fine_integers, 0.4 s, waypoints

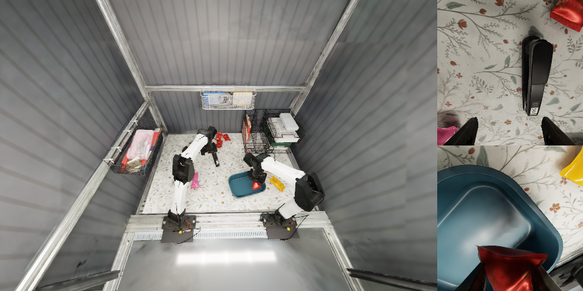R 215 -196 89, -6 -18 -98, -48 -86 18, 43. L 434 128 119, 16 -1 -99, 22 -97 5, 66. Camera -114 66 882, 63 -1 -78, -2 -100 0
21525,-19557,8893,28606,-7466,-145,4314,43419,12808,11919,30845,3502,2391,6597

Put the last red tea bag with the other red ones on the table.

21669,-18887,13639,28775,-7656,239,3300,43481,12753,11845,30767,3350,2419,6702
